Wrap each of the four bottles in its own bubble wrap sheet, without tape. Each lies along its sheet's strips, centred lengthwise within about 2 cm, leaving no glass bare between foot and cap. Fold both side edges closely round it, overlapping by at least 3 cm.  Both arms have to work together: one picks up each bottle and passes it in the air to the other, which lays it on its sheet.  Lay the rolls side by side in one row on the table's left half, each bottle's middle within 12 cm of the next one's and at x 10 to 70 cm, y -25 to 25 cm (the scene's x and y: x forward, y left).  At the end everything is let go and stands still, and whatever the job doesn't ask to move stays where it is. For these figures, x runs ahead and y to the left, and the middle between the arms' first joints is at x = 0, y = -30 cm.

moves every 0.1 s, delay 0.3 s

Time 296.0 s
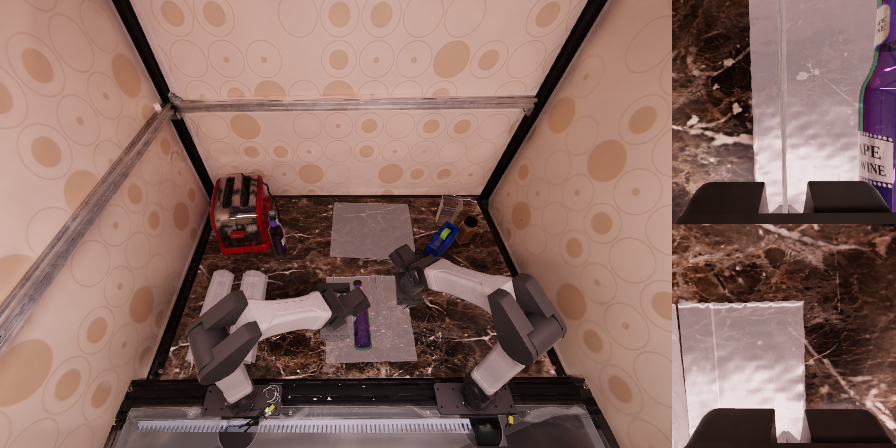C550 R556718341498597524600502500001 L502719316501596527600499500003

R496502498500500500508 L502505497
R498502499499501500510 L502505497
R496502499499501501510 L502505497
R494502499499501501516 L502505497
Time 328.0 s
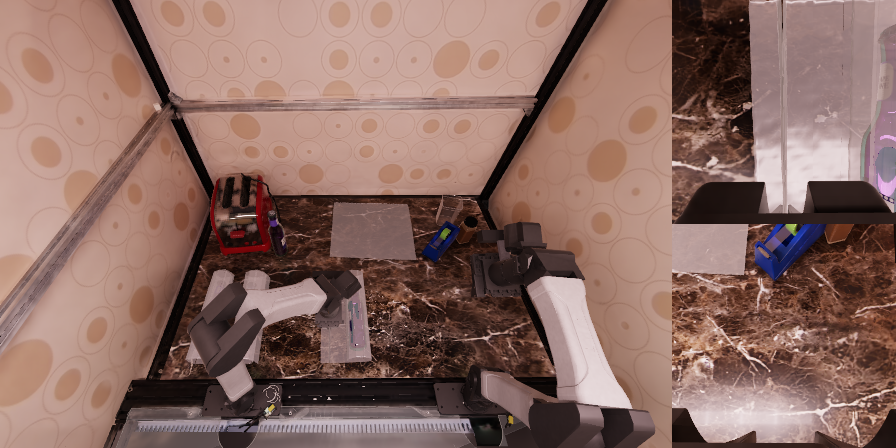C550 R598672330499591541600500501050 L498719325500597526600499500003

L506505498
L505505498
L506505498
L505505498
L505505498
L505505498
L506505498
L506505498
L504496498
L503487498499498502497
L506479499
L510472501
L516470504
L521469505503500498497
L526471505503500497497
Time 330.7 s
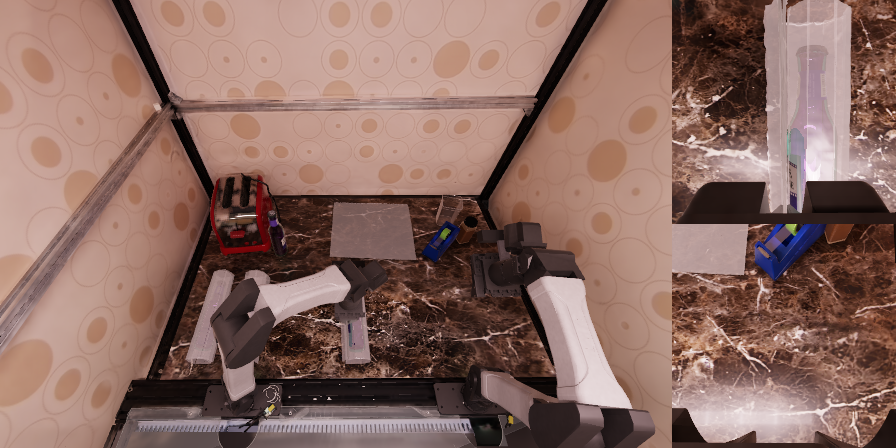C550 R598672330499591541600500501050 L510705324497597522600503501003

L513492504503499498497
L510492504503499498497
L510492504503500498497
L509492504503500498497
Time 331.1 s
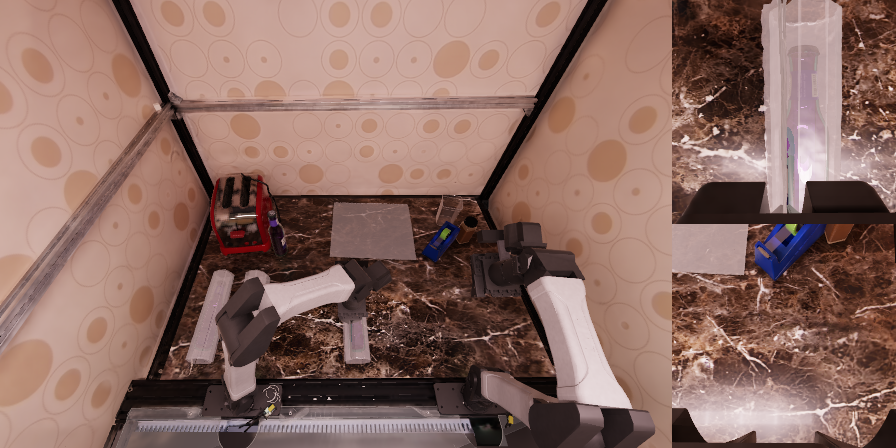C550 R598672330499591541600500501050 L512705324496597522600503501003

L509492504503500498497
L508493503503500499497
L505495503
L502498503
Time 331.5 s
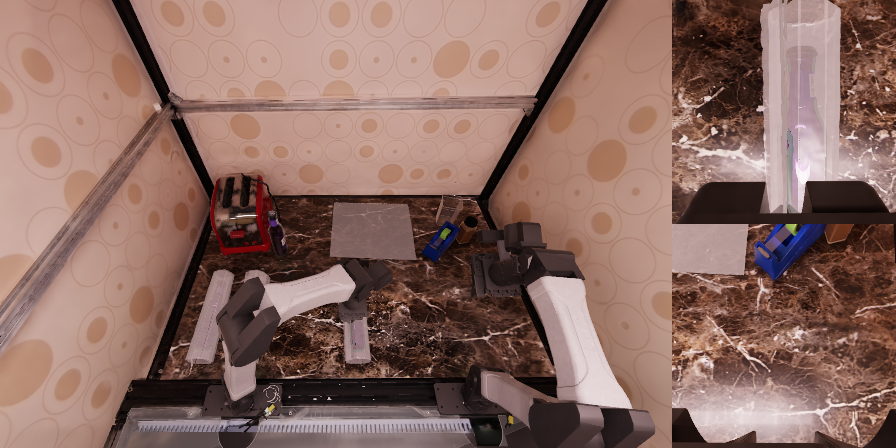C550 R598672330499591541600500501050 L513705324497597522600503501003

L499499503
L498500502
L498500502
L498500502
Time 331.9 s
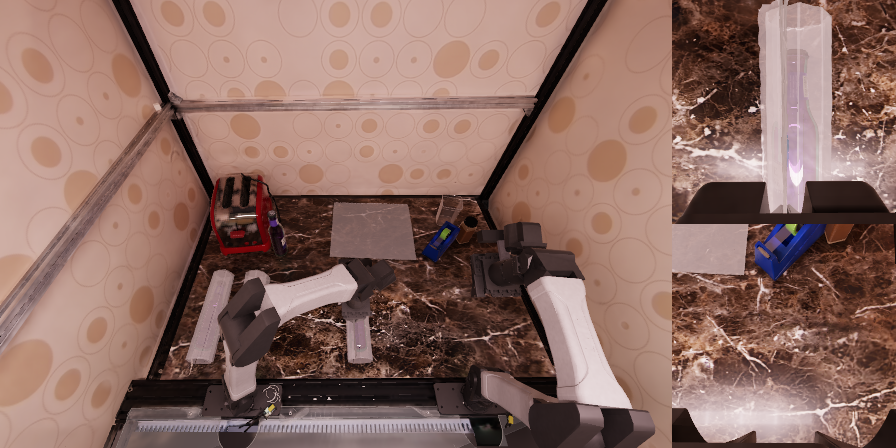C550 R598672330499591541600500501050 L515703324499597524600501501003

hold
hold
hold
L503499501500499500514
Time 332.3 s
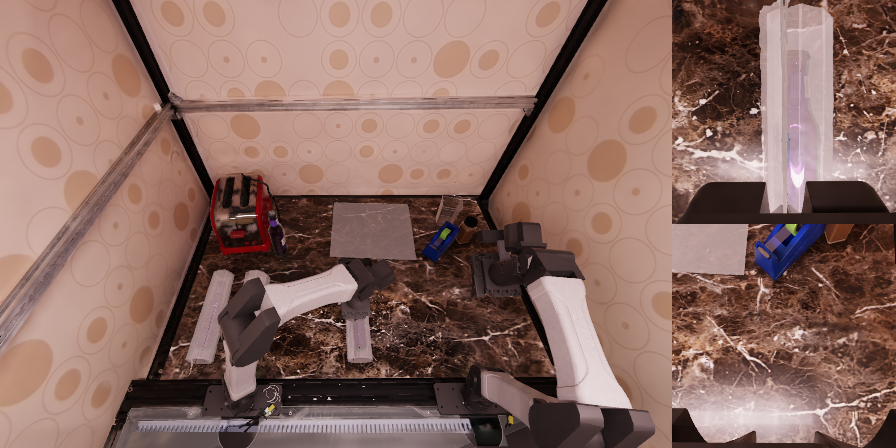C550 R598672330499591541600500501050 L515703325498597524600502501003

L507498500500499500512
L511498500500500499526
L511499496498500499512
L514501494497501501507
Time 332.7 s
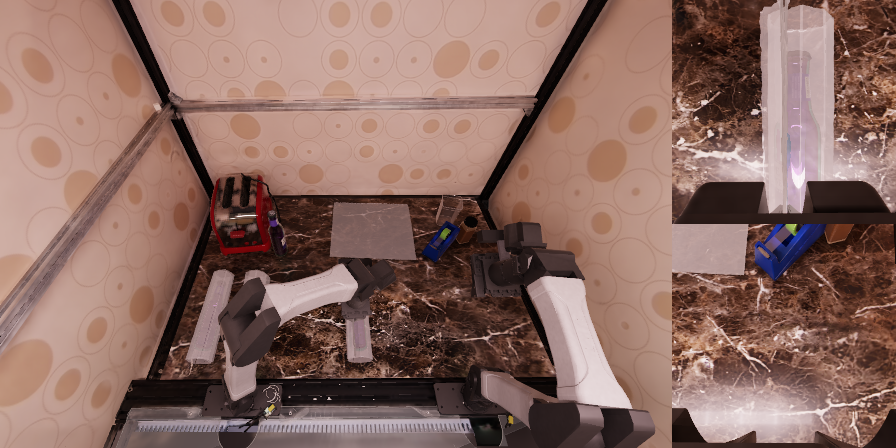C550 R598672330499591541600500501050 L515703325497597525600502501011

L515502493497500502500
L515503494497500502500
L510503493
L509502494498500501500
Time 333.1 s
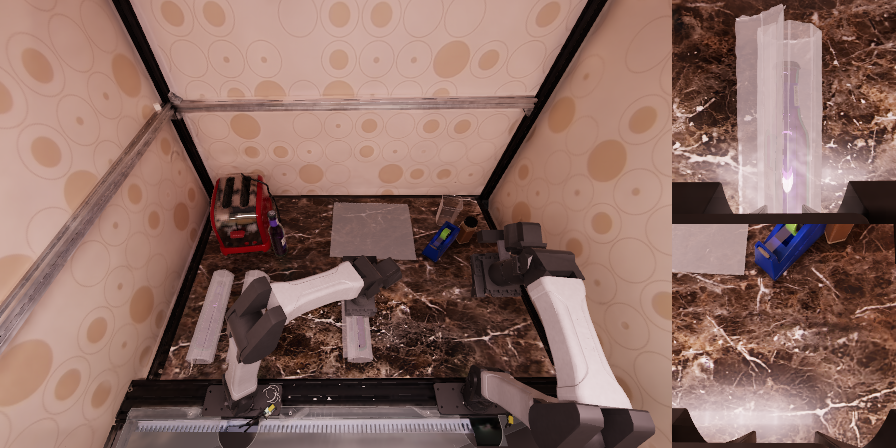C550 R598672330499591541600500501050 L519702327496596527600504502030

L509502494
L511502494497500502500
L510503493497500502500
L509504494497500501500
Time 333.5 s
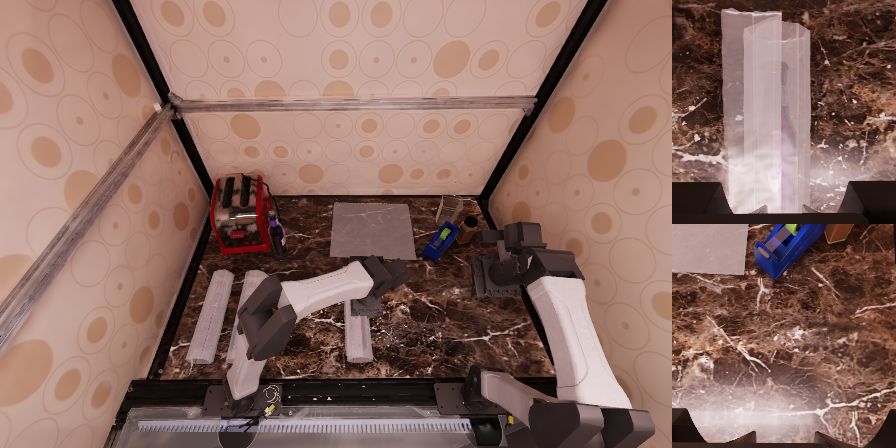C550 R598672330499591541600500501050 L522702327493596527600506502030

L506503493
L504502493
L502502493
L502503493
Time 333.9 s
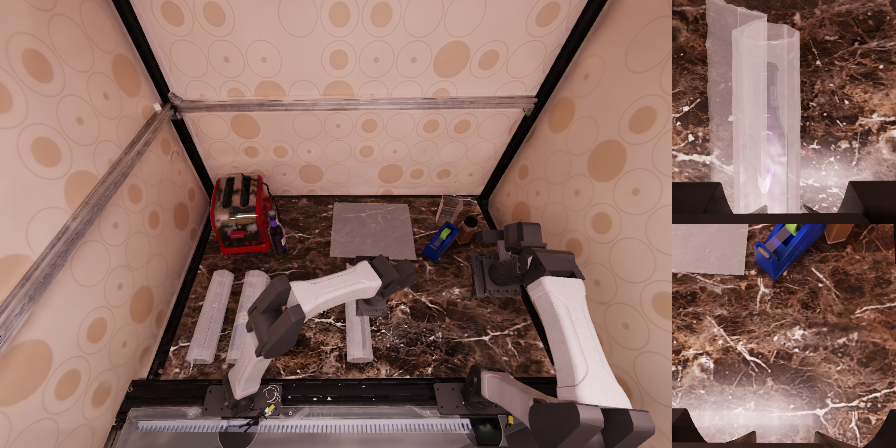C550 R598672330499591541600500501050 L524703327491596527600509502030

L502503492497501500500
L502503492497501500500
L502503493
L501502495
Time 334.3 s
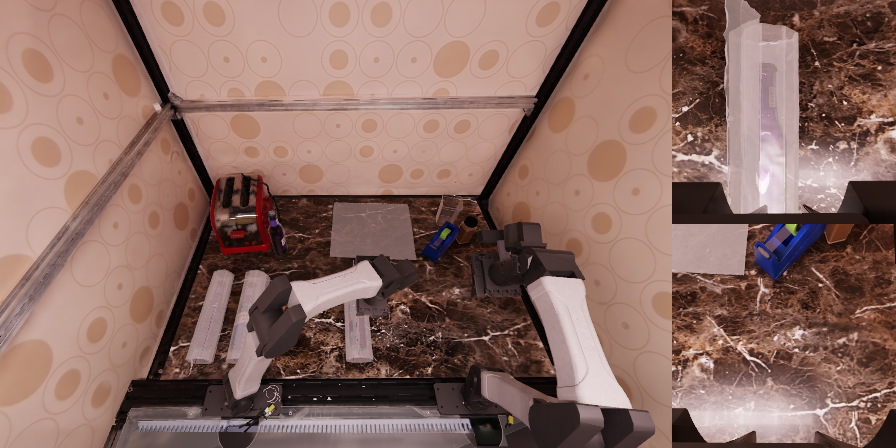C550 R598672330499591541600500501050 L525702327491596527600509502030

L501501496
L501501497
hold
hold
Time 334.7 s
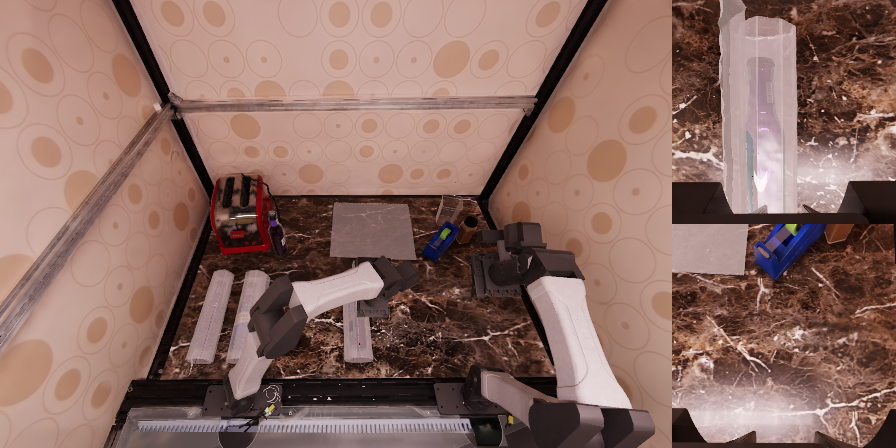C550 R598672330499591541600500501050 L525703326491596526600509501030

hold
hold
hold
hold
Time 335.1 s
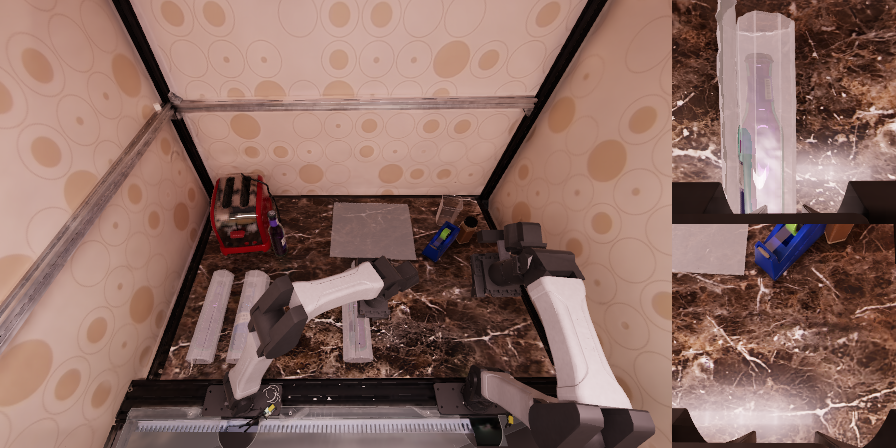C550 R598672330499591541600500501050 L525703325491597525600509501030

hold
hold
hold
hold
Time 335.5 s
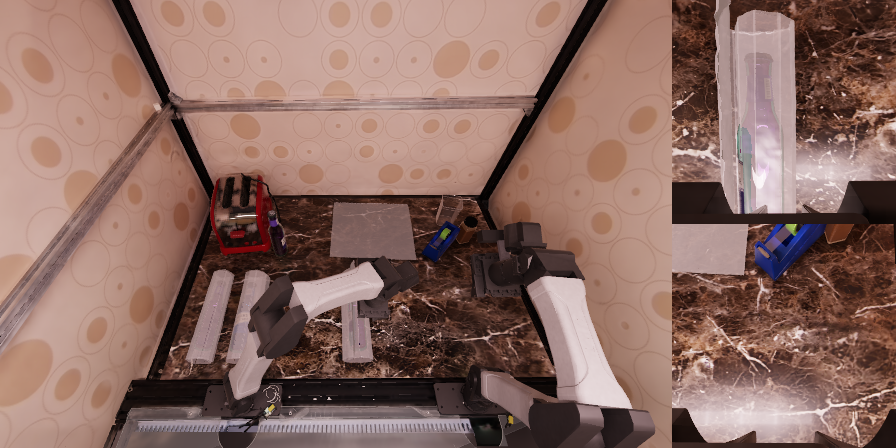C550 R598672330499591541600500501050 L525703325491597525600509501030

hold
hold
hold
hold
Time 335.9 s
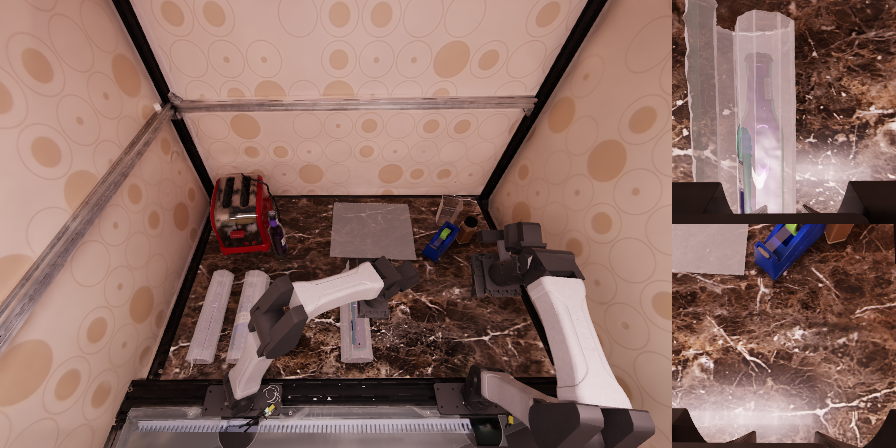C550 R598672330499591541600500501050 L525703325491597525600509501030

hold
hold
hold
hold
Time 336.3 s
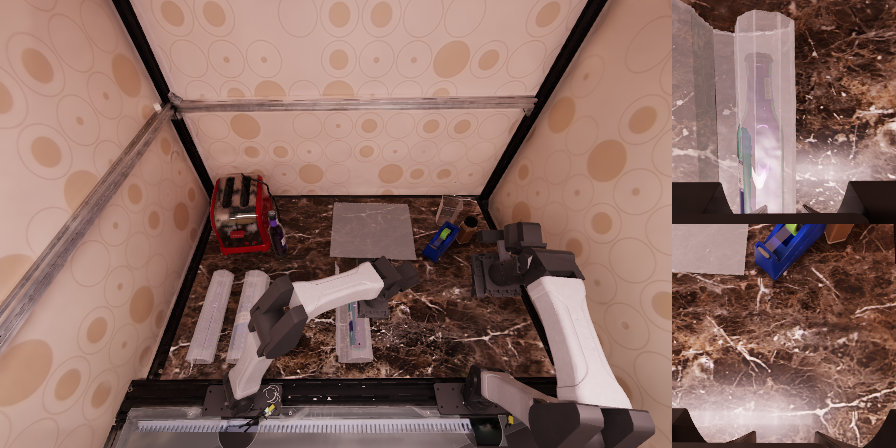C550 R598672330499591541600500501050 L525703325491597525600509501030

hold
hold
hold
hold
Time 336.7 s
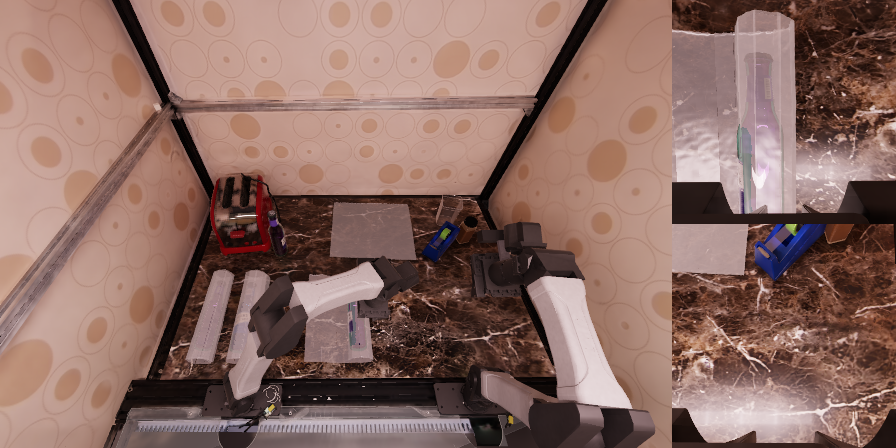C550 R598672330499591541600500501050 L525703325491597525600509501030

hold
hold
hold
L488490500500500497523
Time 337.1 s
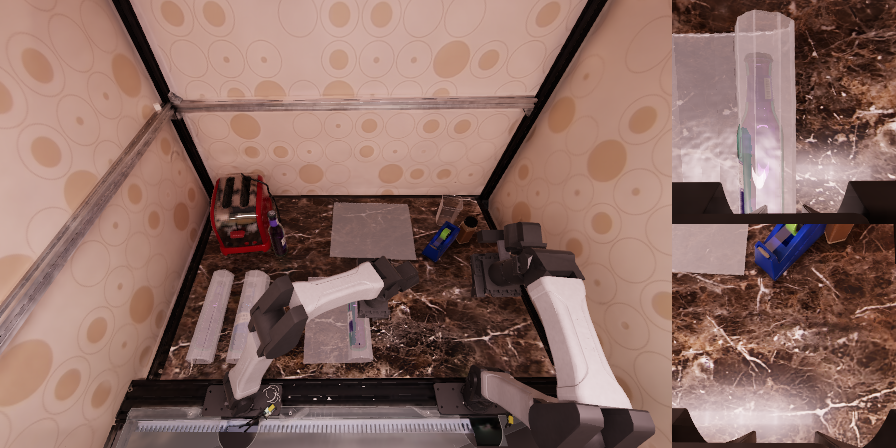C550 R598672330499591541600500501050 L525703325491597525600509501030

L477481500500500493523
L463481499500500493523
L457478501501500492509
L457483503501501494506
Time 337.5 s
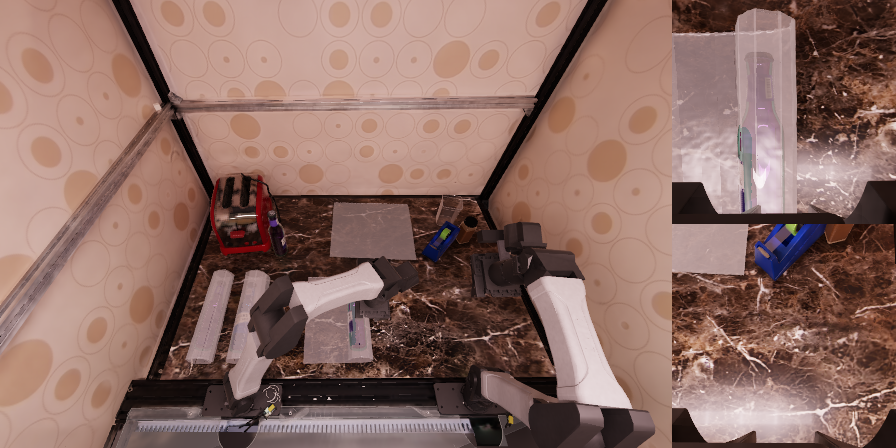C550 R598672330499591541600500501050 L524704325491597524600509501049

L456493501500502496504
L456501499500502497505
L458503498500502498500
L461509499500502497500
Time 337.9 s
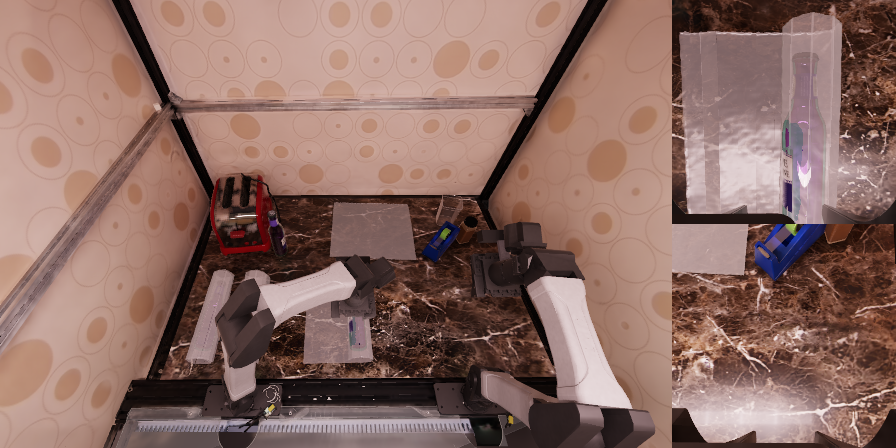C550 R598672330499591541600500501050 L512700324496597525600504503066

L463515500501502496500
L468514498500502497500
L478517497500503498500
L489518499501503497500
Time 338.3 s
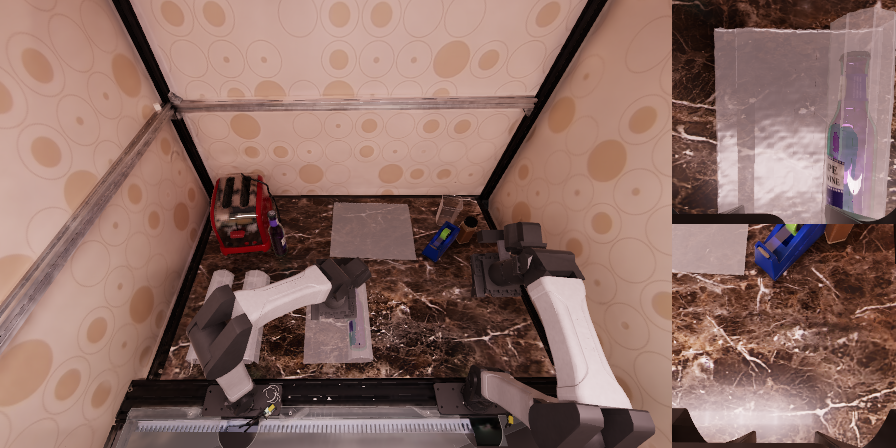C550 R598672330499591541600500501050 L499704325497597525600502503070

L492518498500502498500
L492516497
L494514499
L494514499
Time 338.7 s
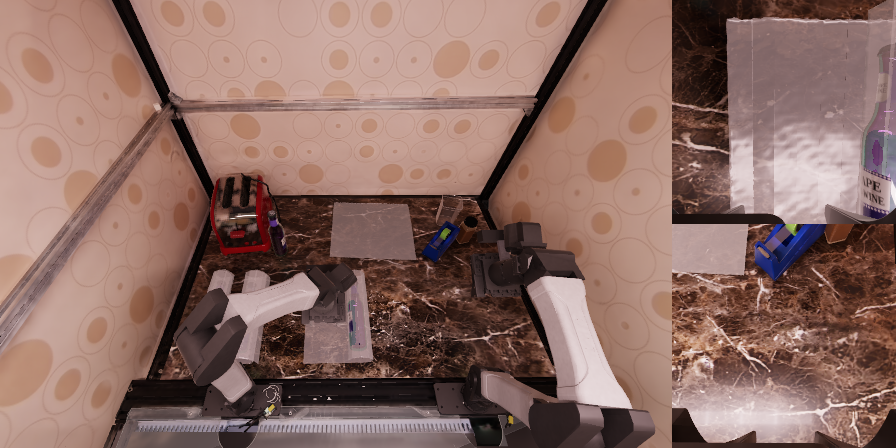C550 R598672330499591541600500501050 L494711324499597525600501502070

L493511498
L493511498
L493511498
L493511499
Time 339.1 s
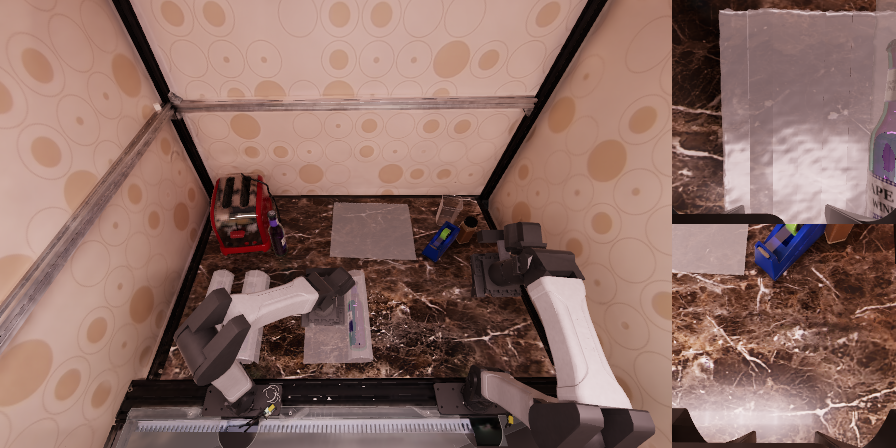C550 R598672330499591541600500501050 L494715324500597526600500502071

L493511498
L493512498
L493511498
L493508497
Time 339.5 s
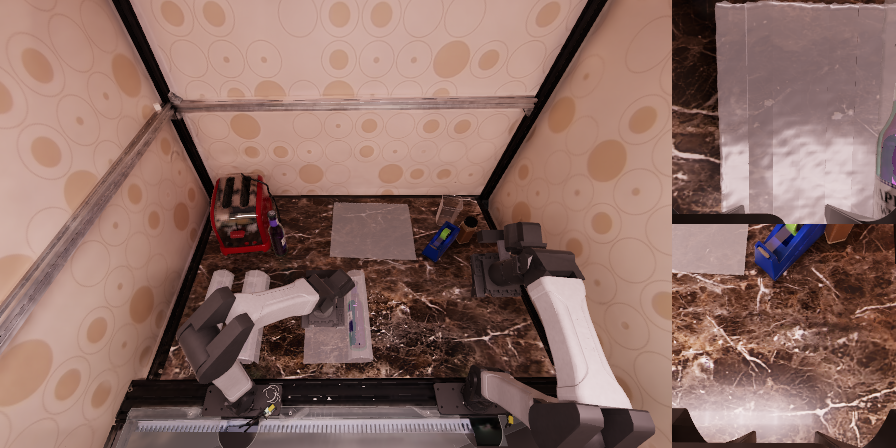C550 R598672330499591541600500501050 L494717324500597526600500502071

L493506498
L493505498
L493505498
L493505498
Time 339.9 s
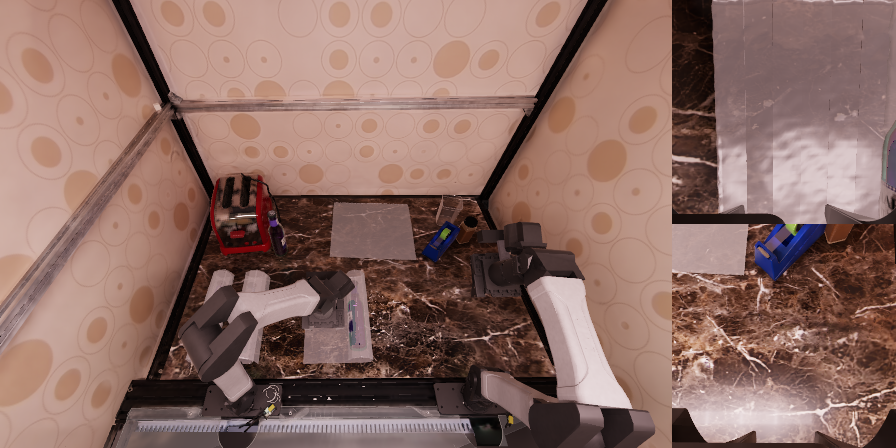C550 R598672330499591541600500501050 L494719324500597526600500502071

L494504498
L494504498
L494504498
L494504498
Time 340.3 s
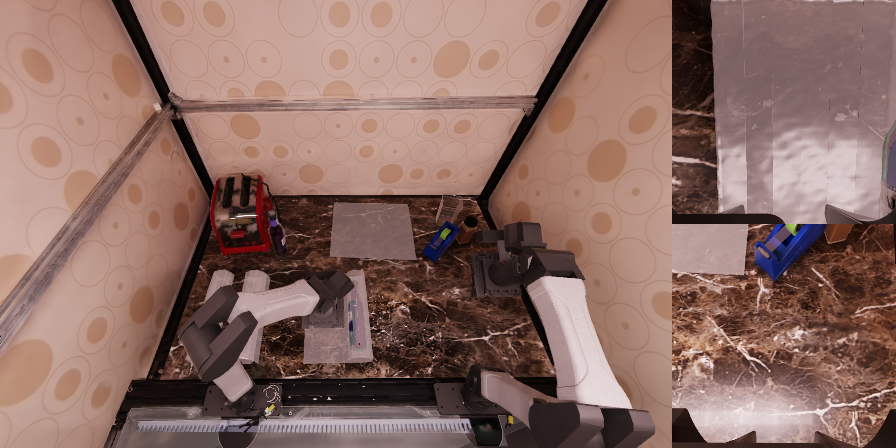C550 R598672330499591541600500501050 L494719324501597525600499501071

L494504498
L493504498
L494504498
L494504498
L493504498
L494504498
L495504498499500501494
L497504498499500501494
L499504498499500501491
L501504498
L503504498499500501482
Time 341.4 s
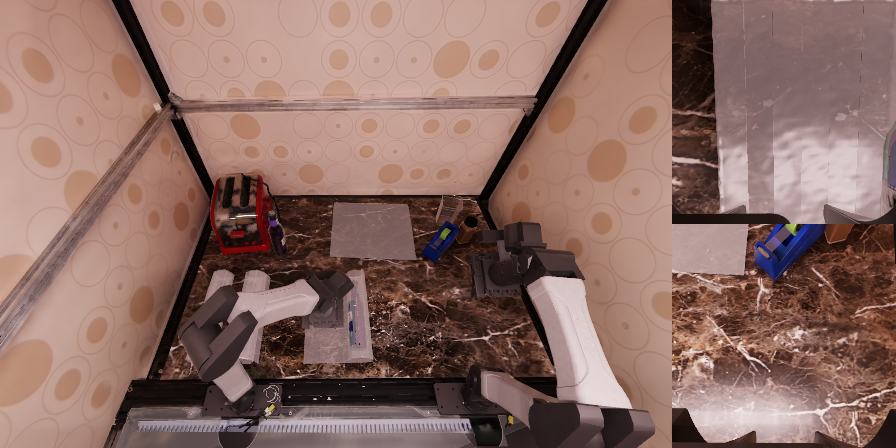C550 R598672330499591541600500501050 L493719324501597525600499501065

L505504499499499500487
L507504500500499500479
L509504499500499500490
L510504499500499501478
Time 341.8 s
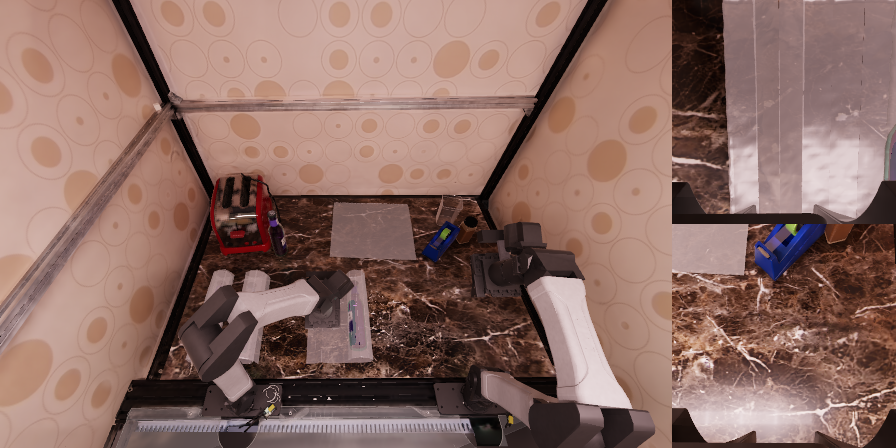C550 R598672330499591541600500501050 L493719324501597525600499501044

L510504499499499501491
L511504499499499500478
L509504499499499501491
L506505498
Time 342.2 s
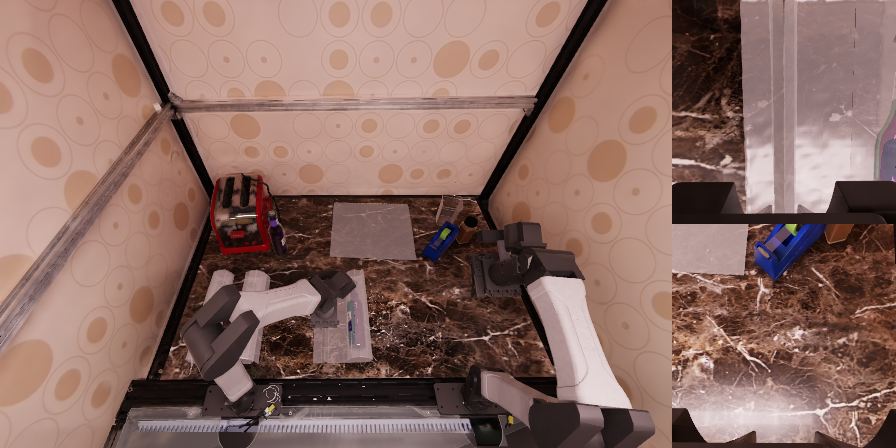C550 R598672330499591541600500501050 L495719324501597525600499500015

L506505498
L506505498
L506505498
L506505498
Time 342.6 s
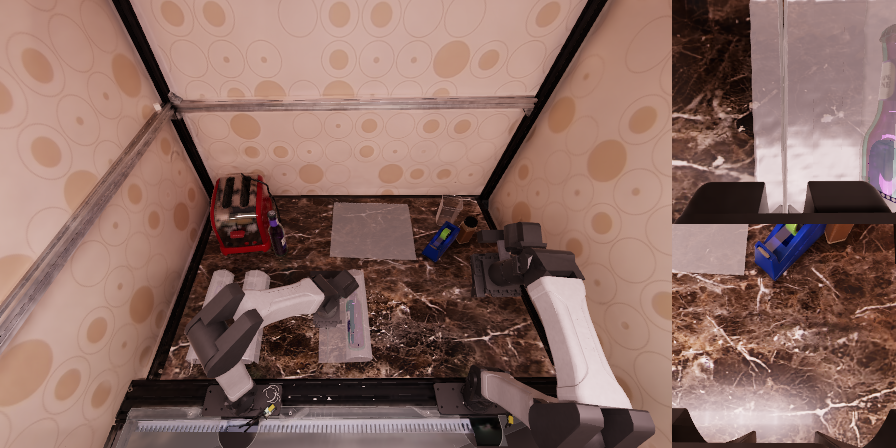C550 R598672330499591541600500501050 L496719325501597525600499500003

L506505498
L506505498
L506505498
L506505498
L506505498
L506505498
L506505498
L506505498
L506505498
L506505498
L505496498
L504487498499499502497
L506479499
L510472501
L515470504503499499497
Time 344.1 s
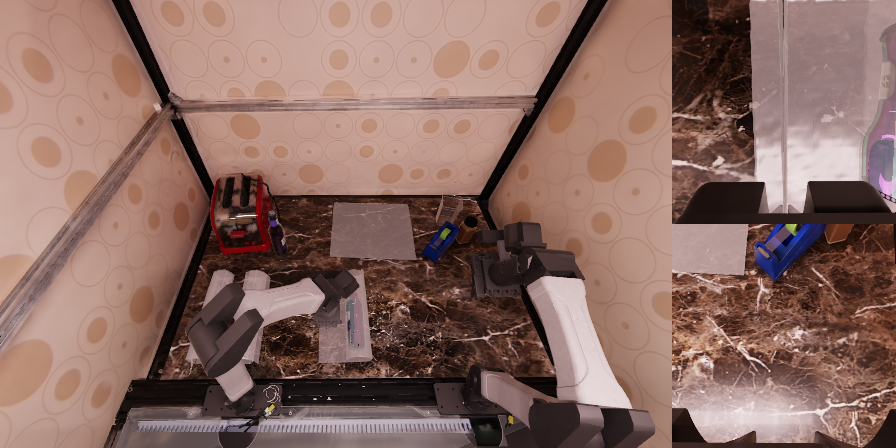C550 R598672330499591541600500501050 L496718324500597524600500501003

L520469504504499498497
L525470505504499497497
L529473505503499496497
L531479505503499497497
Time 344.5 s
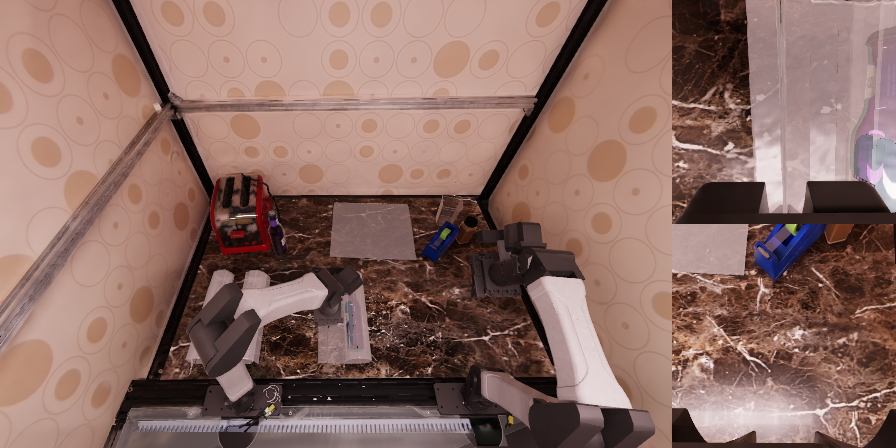C550 R598672330499591541600500501050 L496712323495598522600504501003

L533483505503500497497
L533487504503500497497
L530489504503499498497
L523490504503499498497
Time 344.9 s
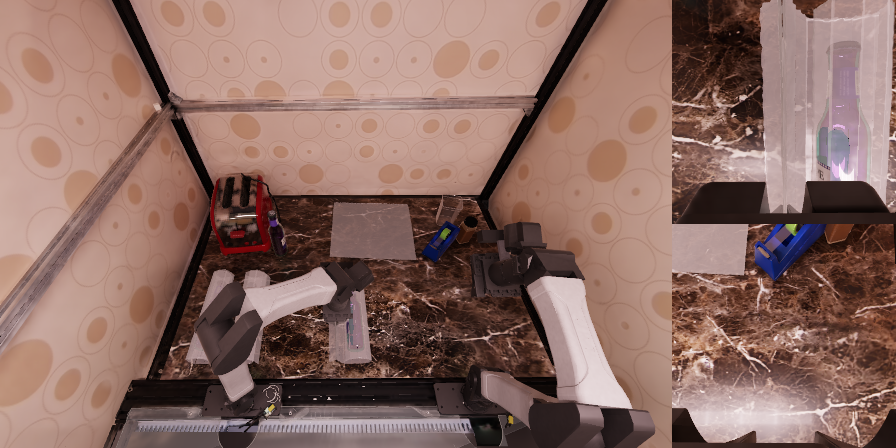C550 R598672330499591541600500501050 L503706324496597522600504501003

L520491504503499498497
L518491504503499498497
L517491504503500498497
L516492504503500498497
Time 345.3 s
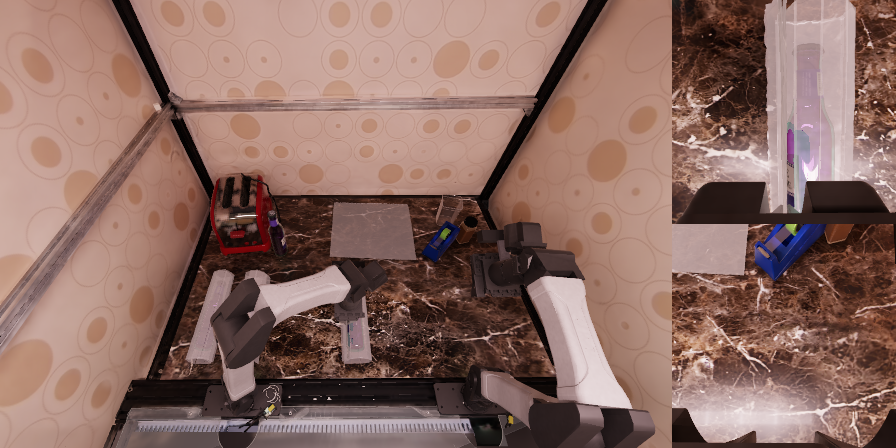C550 R598672330499591541600500501050 L510706324497597522600503501003

L517492504503500498497
L515493504503499498497
L516494504503499498497
L516494504503499498497
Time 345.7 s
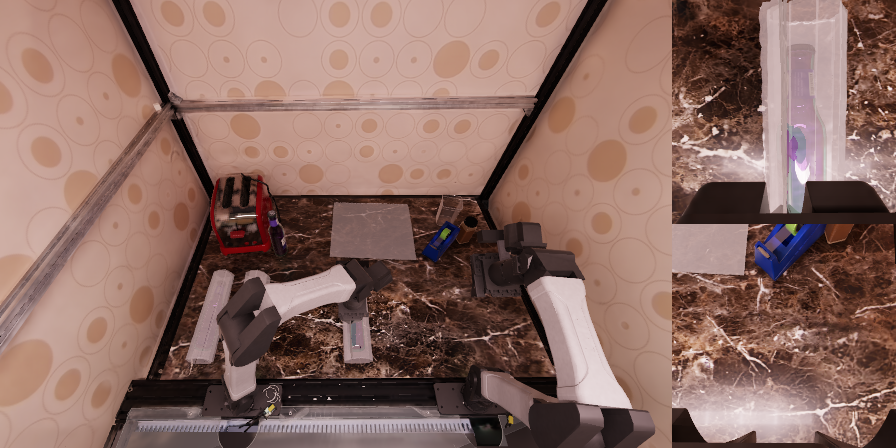C550 R598672330499591541600500501050 L513705324496597522600504501003

L514493504503499498497
L511493504503499498497
L509494504503499498497
L509494503503499498497
